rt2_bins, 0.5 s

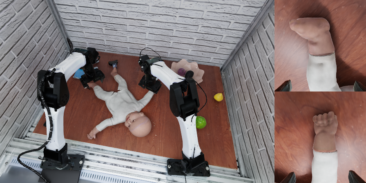R 416 -116 74, 10 -5 -99, -50 -87 -1, 65. L 430 217 84, 0 -6 -100, 59 -80 5, 78. Camera -118 -47 846, 56 1 -83, 4 -100 2

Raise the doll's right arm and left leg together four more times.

0 127 126 109 127 127 127 86 126 128 109 128 128 129 51
